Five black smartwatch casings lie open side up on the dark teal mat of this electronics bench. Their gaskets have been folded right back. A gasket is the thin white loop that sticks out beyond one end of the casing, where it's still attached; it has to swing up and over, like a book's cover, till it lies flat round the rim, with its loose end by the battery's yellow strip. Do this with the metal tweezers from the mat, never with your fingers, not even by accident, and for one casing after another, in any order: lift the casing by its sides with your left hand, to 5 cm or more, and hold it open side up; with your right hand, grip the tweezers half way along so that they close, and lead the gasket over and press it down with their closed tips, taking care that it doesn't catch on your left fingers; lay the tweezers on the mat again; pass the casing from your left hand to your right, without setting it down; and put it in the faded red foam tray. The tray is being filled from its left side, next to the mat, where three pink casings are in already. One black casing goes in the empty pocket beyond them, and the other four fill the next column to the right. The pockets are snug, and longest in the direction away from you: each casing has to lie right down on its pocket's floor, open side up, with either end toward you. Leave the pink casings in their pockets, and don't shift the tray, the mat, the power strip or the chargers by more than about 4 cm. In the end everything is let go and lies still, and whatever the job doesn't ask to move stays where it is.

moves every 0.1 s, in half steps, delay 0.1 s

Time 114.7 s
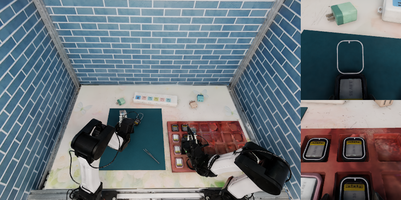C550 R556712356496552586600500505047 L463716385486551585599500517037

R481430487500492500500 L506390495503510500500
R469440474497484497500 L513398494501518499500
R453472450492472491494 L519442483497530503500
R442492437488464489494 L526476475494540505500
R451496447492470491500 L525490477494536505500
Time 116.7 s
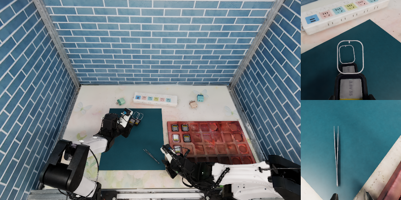C550 R522704323449567555572499569026 L477700372551553567580499440037

R478482487503490503500 L550468463507564496500
R483480493504494504500 L550466463507566496500
R483478496504496504500 L551472461504566496500
R483478496504498504500 L550484453500566497500
R485478498504498504500 L548490449499568499500
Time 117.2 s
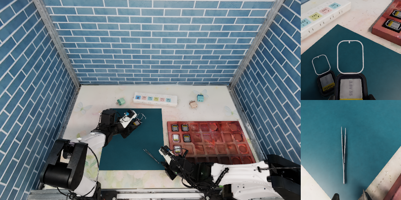C550 R520704321448567552570499571026 L484697368572551547554501416037

R489482499 L544490447499566499500
R496490501 L540488449497560497500
R500492503 L530488452496550496500
R500494503 L527490455496542496500
R501494504 L524488458496538496500
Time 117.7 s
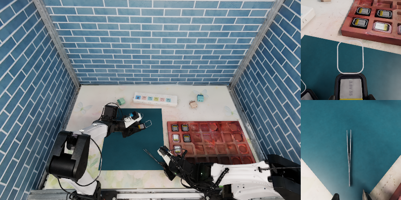C550 R519703321446566552569500572026 L489697363582552523526502403037

R501494504 L524488460496536496500
R500496503 L524486463495534494500
R499496501 L524486463495532494500
L524486463493530493500
L521484466493524493500
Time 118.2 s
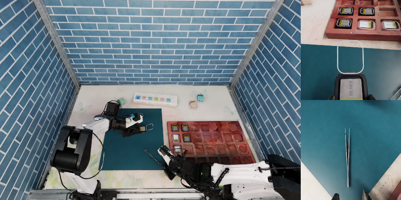C550 R519702321446566553570499572026 L491697361584553510510503401037

L517484471493518493500
L514484474493512493500
L515482478495510491500
L515482481495508491500
L514482482495508491500
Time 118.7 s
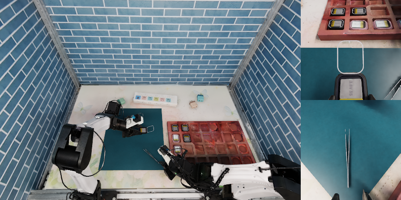C550 R519702321446566553570499572026 L492697359585553505505502400037

L512484487496506493500
L506488492496504496500
L504492496
L501496499
hold
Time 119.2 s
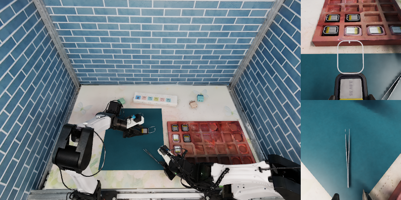C550 R519702321446566553570499572026 L493695357586550502502499400037

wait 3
R494504505
R488510511
R470522524
R455536534
R443542548
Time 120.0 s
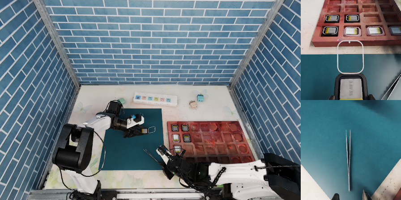C550 R516705323448567553570498571026 L493695357586550501502499400037

R436540551500496506500
R435532547499494508500
R438528542501494510500
R451524532502494509500
R463524525501494507500
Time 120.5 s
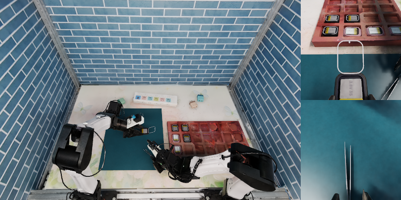C550 R506713332448567553570498572026 L493695357586550501502499400037

R478524517500496506500
R484522512
R488518508
R493516507
R497514505
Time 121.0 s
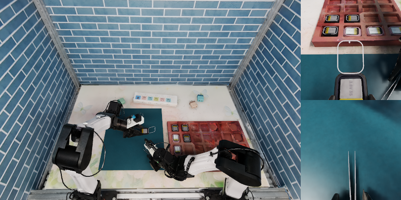C550 R503716334446566553569499572026 L493695357586550501502499400037

R500514506
R501514504497498500494
R501514504499498499494
R503514503499498499487
R503514503497498500488
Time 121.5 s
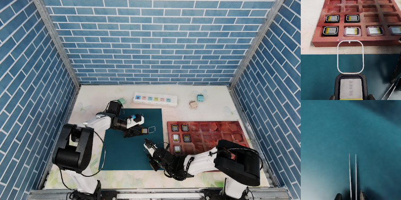C550 R502716334445565553569499573018 L493695357586550502502499400037

R501512501497498500491
R501508499497498500494
R503506497499500499495
R503506497
R503506497
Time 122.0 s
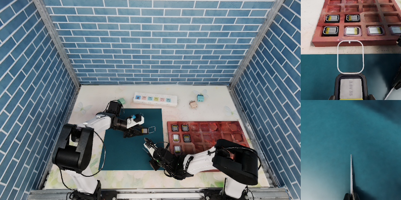C550 R502717335445565552568500573003 L493695357586551502502499400037

R503506497
R503506497499500499504
R503506497
R503506497
R503506497
R503506497
R503494497
R503484497
R506452498
R506422498
R513400499493502504500
R514392501488504511500
R534416499475508517500
R551442497465510518500
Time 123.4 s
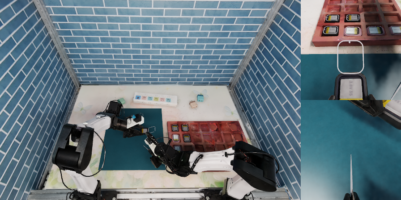C550 R504703335443566550569505572003 L493695357586551502502499400037

R558456494458512519500
R559462488455510521500
R561466481452508524500
R561468478452508524500
R541472485459506520500
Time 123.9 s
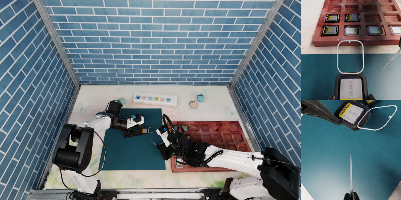C550 R514695337439568540573529562003 L493695357586551502502499400037

R520478493468502515500
R504486499477500510500
R497480503487498509500
R490476509494498508500
R488474513497498508500
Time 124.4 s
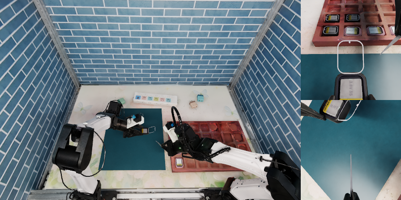C550 R519695337436571530573543553003 L493695357586551502502499400037

R486474518500500506500
R486474520501500507500
R488474516502500506500
R492474512502500506500
R494472511504500507500
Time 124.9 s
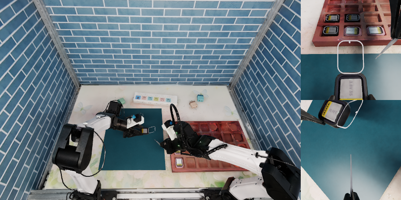C550 R517696339436571528573545552003 L493695357586551502502499400037

R494472508504500507500
R494472508505500506500
R494472508505500506500
R494474508505500506500
R497480505
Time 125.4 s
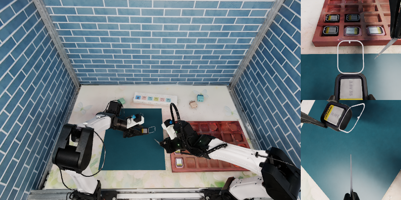C550 R516694339435570529572545553003 L493695357586551502502499400037

R500486503
R500488500
R500492500
hold
hold
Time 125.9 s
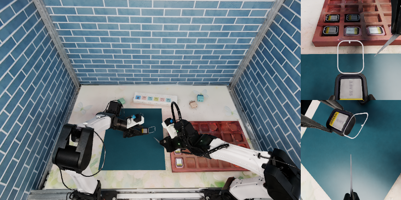C550 R516692340434569530571546553003 L493695357586551502502499400037

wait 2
R498500504
R496500511
R491500524
R488502535
R485506537
R487506533
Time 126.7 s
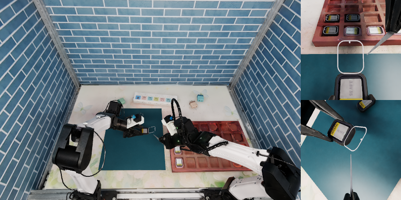C550 R515690345433568531571546553003 L493695357586551502502499400037

R486496520
R485490508
R482490497495498494500
R481494493495498494500
R475504490493500493500
